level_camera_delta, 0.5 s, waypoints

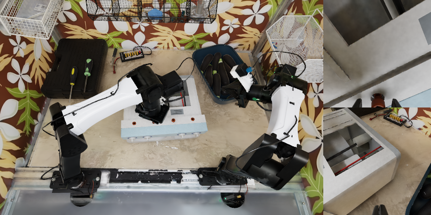R 250 585 398, -72 50 47, 55 1 83, 0. L -22 638 296, 4 100 2, 90 -2 -43, 30. Camera 834, 1 88 48, 100 -1 0

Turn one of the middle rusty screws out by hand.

R500500500500500500500 L499506499502593503476
